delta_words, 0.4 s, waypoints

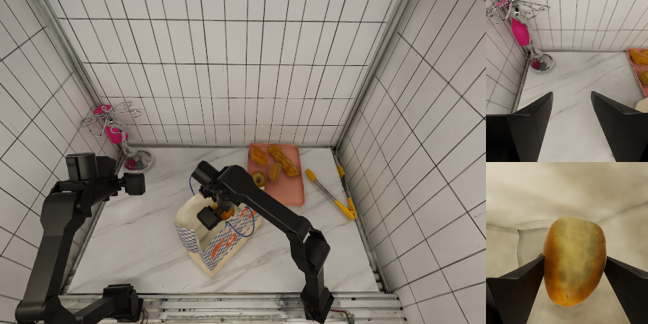R -52 682 380, -10 95 28, 70 -14 70, 68. L -371 595 431, 1 64 77, 100 -1 0, 48. Camera 915, 1 76 65, 100 -1 0

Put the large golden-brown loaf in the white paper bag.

R left 4 down 58 away 3 tipnear 1 cw 3 tipright 7 close 2 L right 0 tipaway 0 open 1
